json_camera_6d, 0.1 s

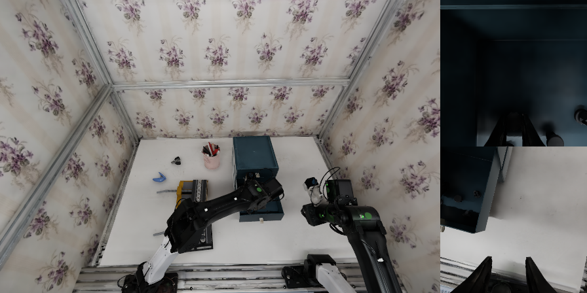R 326 236 727, -10 24 96, 97 -20 15, 39. L 126 238 865, -1 26 97, 100 -3 2, 15. Camera 904, -2 -66 -75
{"right": {"position": [0.326, 0.236, 0.727], "rotation": [-0.234, -0.949, 0.213, 0.967, -0.204, 0.153], "gripper": 0.039}, "left": {"position": [0.126, 0.238, 0.865], "rotation": [-0.035, -0.966, 0.257, 0.999, -0.030, 0.021], "gripper": 0.015}}

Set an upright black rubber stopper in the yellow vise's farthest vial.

{"right": {"position": [0.326, 0.236, 0.727], "rotation": [-0.234, -0.949, 0.214, 0.967, -0.204, 0.153], "gripper": 0.041}, "left": {"position": [0.124, 0.219, 0.844], "rotation": [-0.034, -0.965, 0.259, 0.999, -0.029, 0.023], "gripper": 0.000}}
